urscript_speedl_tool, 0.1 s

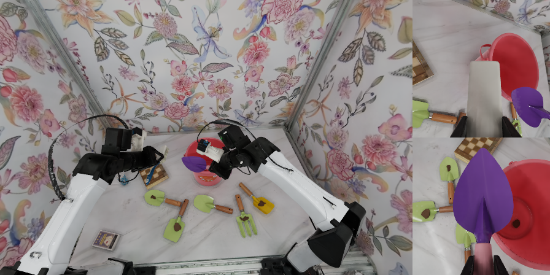R 6 560 360, -54 80 27, 43 -2 90, 19. L -205 529 389, 40 70 59, 87 -49 0, 33. Camera 822, -2 73 68, 100 3 0

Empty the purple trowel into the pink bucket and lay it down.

speedl(in_tool([0.060, -0.122, 0.145, 0.44, 0.14, -0.49]), a=5) # right
rq_move(255) # right
speedl(in_tool([-0.006, -0.180, -0.132, 0.32, 0.28, -0.39]), a=5) # left
rq_move(255) # left
